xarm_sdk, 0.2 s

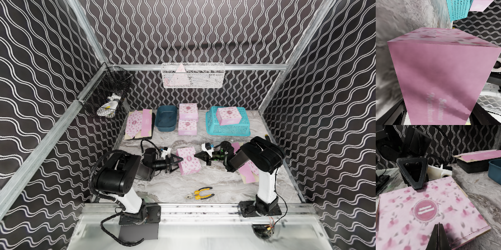R 278 5 81, 11 99 -13, 99 -12 -9, 0. L 245 105 64, 18 -95 -26, 11 -25 96, 78. Camera -60 72 799, 63 -3 -78, -5 -100 0
right.set_servo_cartesian([277.6, 4.6, 81.5, -143.2, -80.9, 46.4])
right.set_gripper_position(0)
left.set_servo_cartesian([245.0, 105.4, 64.4, 105.2, 3.4, 11.4])
left.set_gripper_position(714)

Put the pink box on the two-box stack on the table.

right.set_servo_cartesian([277.2, 1.8, 77.7, -141.6, -79.7, 44.7])
left.set_servo_cartesian([257.8, 105.2, 62.8, 105.9, 0.8, 13.4])
left.set_gripper_position(703)
